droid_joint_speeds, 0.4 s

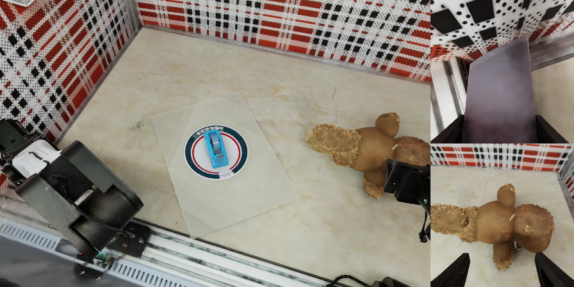R joints -8 38 28 -21 -13 -8, 271 -304 173, 85 10 -52, 12 -99 -1, 75. L joints 70 54 19 -23 0 0, 79 518 35, 18 49 -85, 94 -34 0, 74. Camera -125 -3 708, 52 16 -84, 29 -96 0

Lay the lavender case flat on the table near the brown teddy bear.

[0.00, 0.00, 0.00, 0.00, 0.00, 0.00, 0.18, -1.60, -0.22, 0.55, -0.98, -0.83, -1.49, 0.32]
